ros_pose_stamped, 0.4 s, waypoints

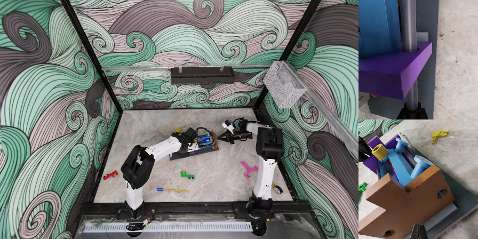R 408 -191 71, 4 94 -35, 86 -22 -47, 0. L 316 52 69, 30 -3 -95, -94 -19 -29, 15. Camera -114 61 905, 64 1 -77, -1 -100 -2
right_pose: {position: {x: 0.4082, y: -0.1913, z: 0.0709}, orientation: {x: -0.721, y: -0.394, z: -0.297, w: 0.487}}
right_gripper: {position: 0.0000}
left_pose: {position: {x: 0.3157, y: 0.0515, z: 0.0693}, orientation: {x: -0.762, y: 0.630, z: -0.128, w: 0.084}}
left_gripper: {position: 0.0151}

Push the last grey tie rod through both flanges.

right_pose: {position: {x: 0.4085, y: -0.1914, z: 0.0712}, orientation: {x: -0.721, y: -0.394, z: -0.297, w: 0.487}}
left_pose: {position: {x: 0.3177, y: 0.0491, z: 0.0672}, orientation: {x: -0.763, y: 0.627, z: -0.130, w: 0.082}}
left_gripper: {position: 0.0000}
